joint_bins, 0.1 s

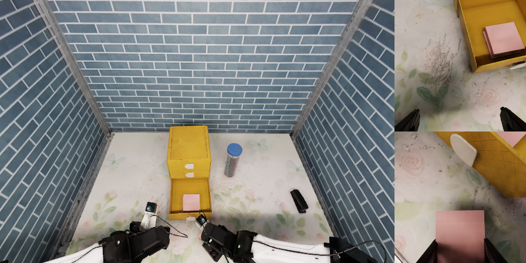R joints 68 76 36 -22 11 19, 139 -47 53, 34 35 -88, 73 -69 1, 49. L joints -67 51 34 -49 -33 -51, 161 166 116, 63 -9 -77, -14 -99 0, 93. Camera -65 0 888, 68 1 -73, 2 -100 0

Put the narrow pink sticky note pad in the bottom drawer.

128 128 130 126 128 128 105 128 128 128 128 128 128 255
